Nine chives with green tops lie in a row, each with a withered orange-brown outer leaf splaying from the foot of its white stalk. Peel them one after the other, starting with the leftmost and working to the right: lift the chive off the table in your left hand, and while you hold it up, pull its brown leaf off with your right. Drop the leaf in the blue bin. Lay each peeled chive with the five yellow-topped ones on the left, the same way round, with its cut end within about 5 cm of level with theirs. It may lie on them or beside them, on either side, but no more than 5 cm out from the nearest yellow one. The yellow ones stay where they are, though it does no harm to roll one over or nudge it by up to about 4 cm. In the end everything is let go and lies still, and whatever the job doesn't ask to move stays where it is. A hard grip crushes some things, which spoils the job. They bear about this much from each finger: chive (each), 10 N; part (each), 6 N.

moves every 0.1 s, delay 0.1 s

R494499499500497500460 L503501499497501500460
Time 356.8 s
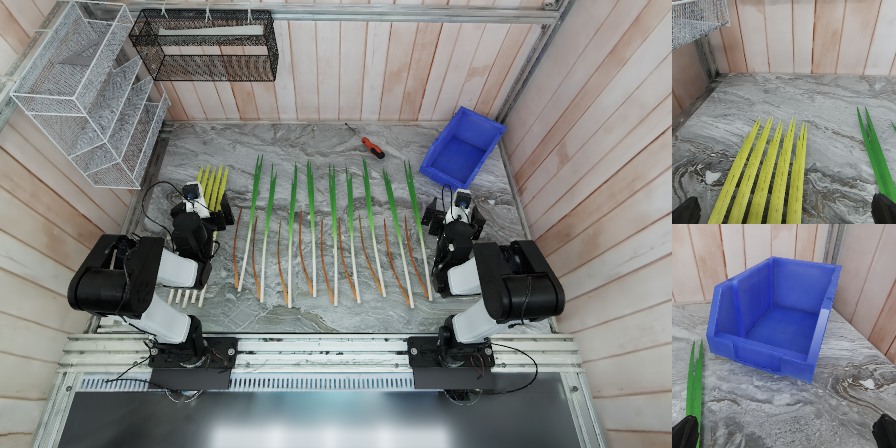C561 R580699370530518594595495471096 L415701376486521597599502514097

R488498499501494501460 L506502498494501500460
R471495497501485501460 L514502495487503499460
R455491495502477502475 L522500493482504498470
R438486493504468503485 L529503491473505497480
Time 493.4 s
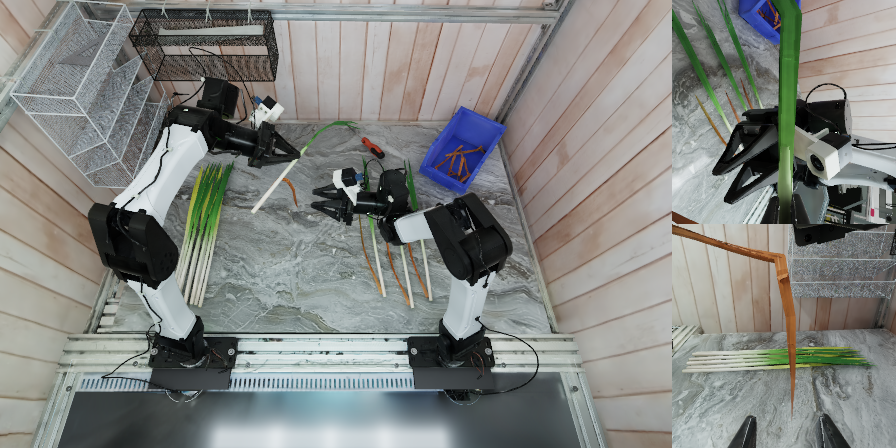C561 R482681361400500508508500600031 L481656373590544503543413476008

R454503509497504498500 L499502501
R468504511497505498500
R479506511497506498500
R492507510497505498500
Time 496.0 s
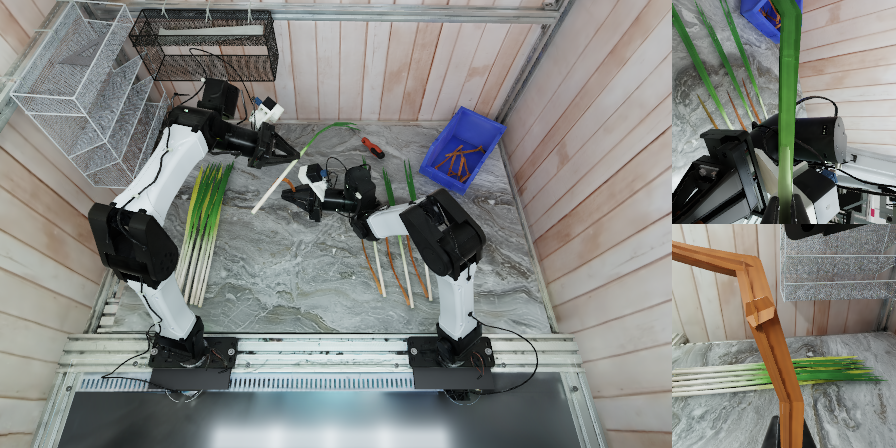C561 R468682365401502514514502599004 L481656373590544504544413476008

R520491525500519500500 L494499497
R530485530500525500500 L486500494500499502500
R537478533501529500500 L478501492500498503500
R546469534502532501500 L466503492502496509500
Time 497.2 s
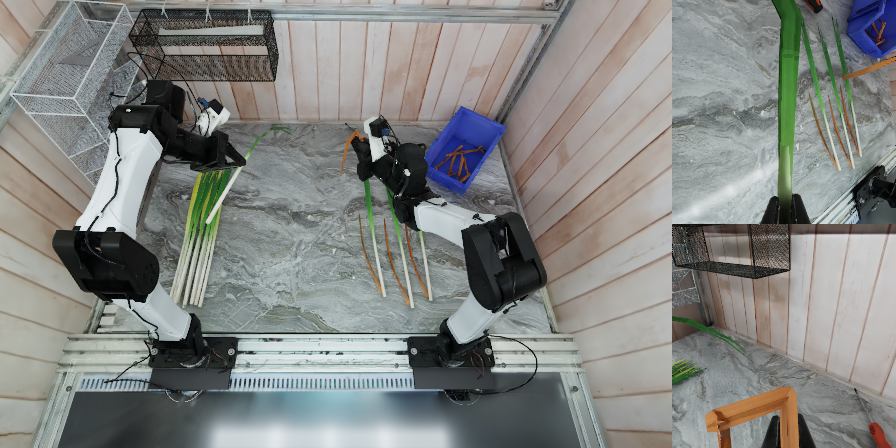C561 R518665398447510584585502553004 L444663373557577529582447480008

R578468532497521497500 L425522496508485536500
R579471531496520497500 L423524498509485536500
R579475530496520497500 L423525499510486535500
R578480530495519498500 L429535497510488530500
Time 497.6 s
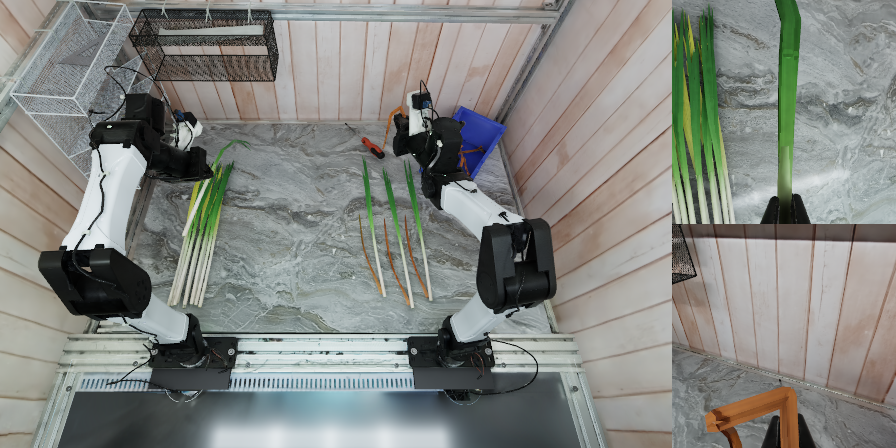C561 R545656410469515594595502531004 L423672370525589539597477491008

R577488531493519498500 L435544494510490525500
R577500533491519498500 L452554487509494518500
R578506534489519498500 L466557485509497512500
R575507532490518498500 L480554484509499508500
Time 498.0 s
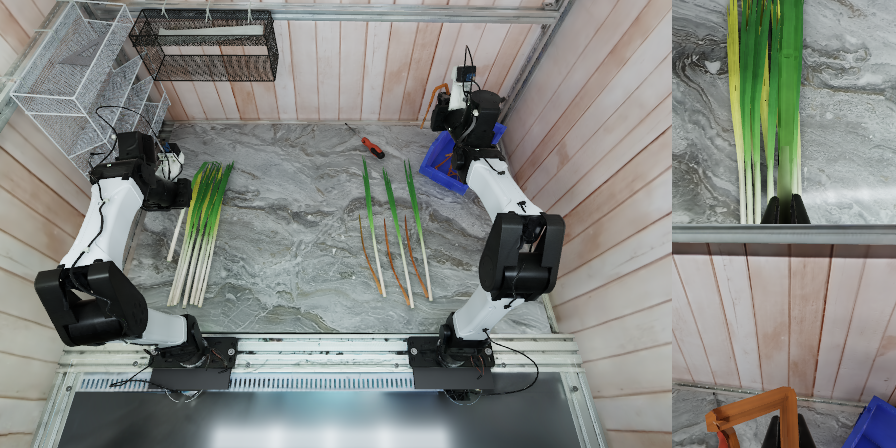C561 R572653421490521597600503509004 L408693361506591540600494498008

R572505530491517498500 L486550484510500506500
R563503524492515499500 L490542489510500505500
R555502521493513499500 L491537492510500504500
R544502516494510499500 L493528501510500504500
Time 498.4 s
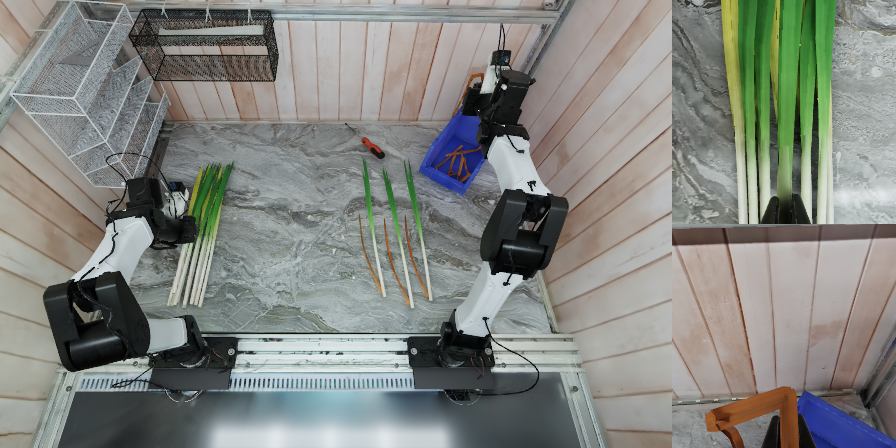C561 R595654431508530595600502491004 L406712352504591541600497497008

R536501513495509499500 L494524504509500503500
R525501508497506499500 L495514508509500503500
R517500505498504499500 L495510508507499502500
R510498501 L496505507505499501500
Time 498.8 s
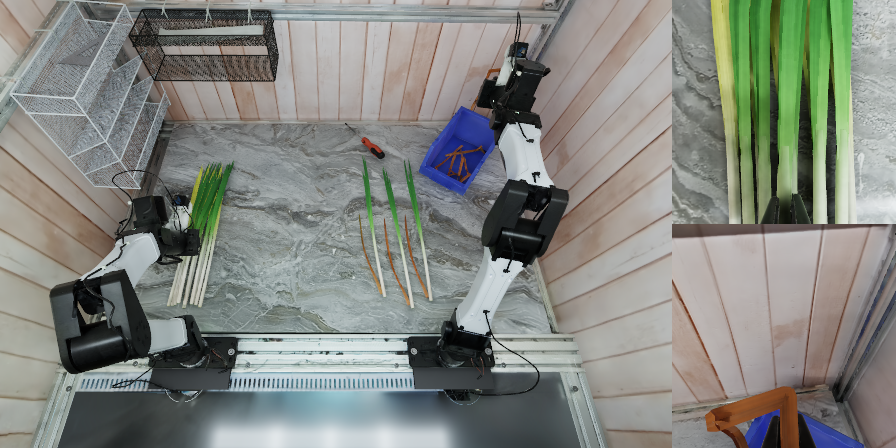C561 R604656434515534593599501483004 L405719351503589545600499496008

R506495501 L496503505504499501500
R504494500 L497502503503499500500
R504492500 L498503501
R504493501 L499504500
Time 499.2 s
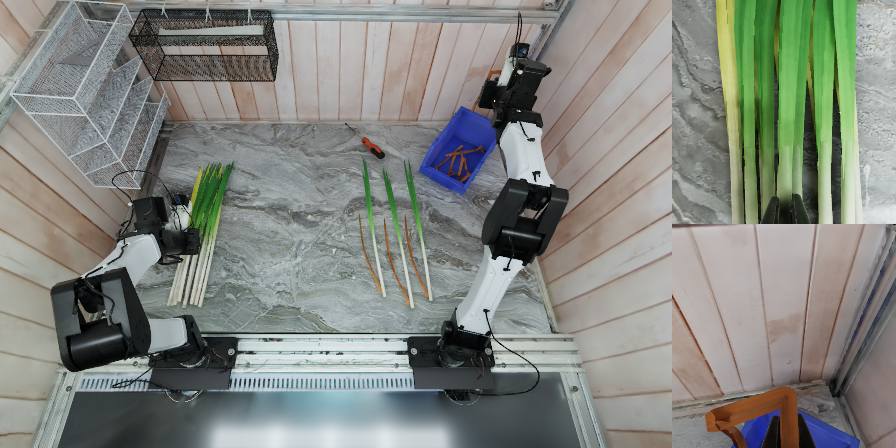C561 R605657434516536592599501483004 L405719352502588548600499496008

R504492501 L499504500
R503493501 L499503500
R502495501
R501497501
